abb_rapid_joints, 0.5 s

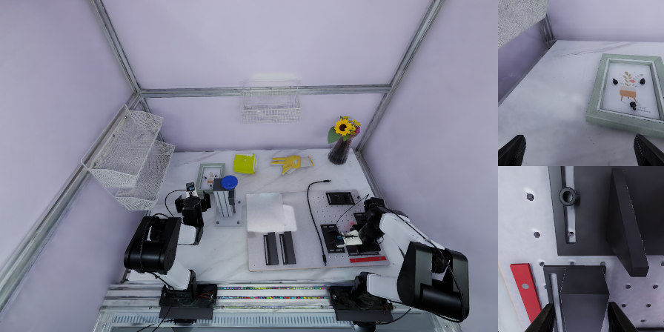R joints -14 75 37 -52 0 -107, 176 -345 39, -1 0 -100, 100 6 -1, 44. L joints -2 91 19 52 -21 0, 375 347 95, 89 32 -33, 29 -95 -12, 95. Camera -117 64 879, 65 3 -76, 2 -100 -3
T_ROB_R: MoveAbsJ [-14.1,75.3,36.9,-51.8,-0.5,-107.4], vmax, fine, tool0;
T_ROB_R: g_MoveTo 44.3;
T_ROB_L: MoveAbsJ [-1.9,91.1,18.8,52.0,-20.8,0.0], vmax, fine, tool0;
T_ROB_L: g_MoveTo 94.8;

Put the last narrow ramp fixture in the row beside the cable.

T_ROB_R: MoveAbsJ [-14.1,75.5,36.9,-51.6,-0.5,-107.4], vmax, fine, tool0;
T_ROB_R: g_MoveTo 19.9;
